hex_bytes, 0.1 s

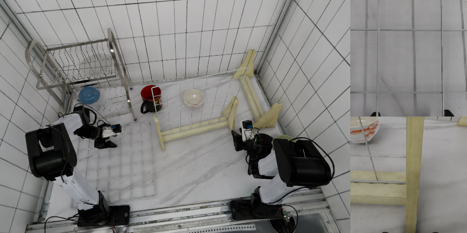R 273 810 442, -26 37 89, 96 0 28, 38. L -317 830 416, 50 86 13, 13 7 -99, 52. Camera 864, -2 83 55, 100 3 0

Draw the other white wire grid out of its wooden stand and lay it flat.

8008008008008008009557F68008157F88087FBDDD
